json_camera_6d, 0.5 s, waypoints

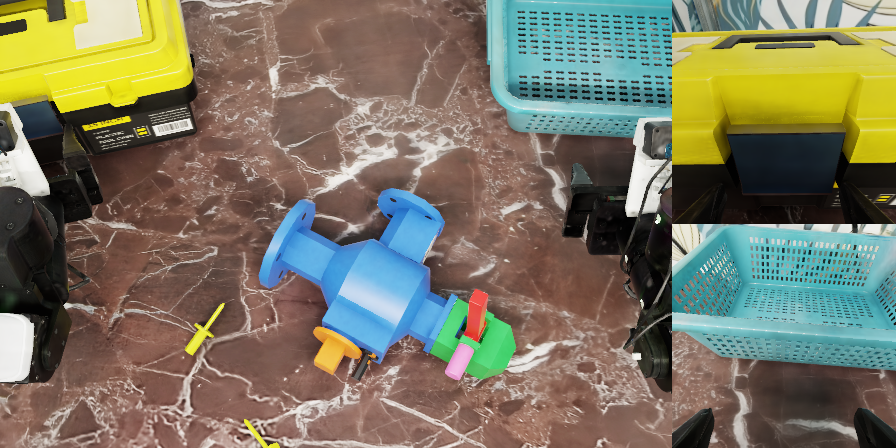R 301 -52 858, 2 -66 75, 100 -2 -5, 93. L -319 -83 857, -24 -78 58, 97 -22 11, 78. Camera 857, -1 -41 -91
{"right": {"position": [0.301, -0.052, 0.858], "rotation": [-0.044, -0.752, -0.657, 0.999, -0.019, -0.045], "gripper": 0.093}, "left": {"position": [-0.319, -0.083, 0.857], "rotation": [-0.044, -0.583, -0.811, 0.970, -0.220, 0.106], "gripper": 0.078}}

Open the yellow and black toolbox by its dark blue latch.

{"right": {"position": [0.301, -0.052, 0.858], "rotation": [-0.044, -0.752, -0.657, 0.999, -0.019, -0.045], "gripper": 0.093}, "left": {"position": [-0.320, -0.089, 0.852], "rotation": [-0.052, -0.559, -0.828, 0.970, -0.227, 0.092], "gripper": 0.078}}
